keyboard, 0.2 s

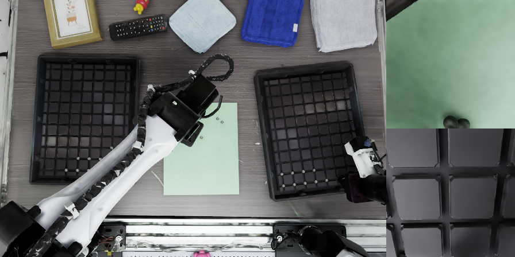R 417 564 -98, 1 100 0, 99 -1 10, 7. L -26 584 43, 0 100 0, 86 0 -51, 20. Camera 609, 1 100 7, 100 -1 0

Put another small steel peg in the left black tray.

R> f1 x7 L> f1
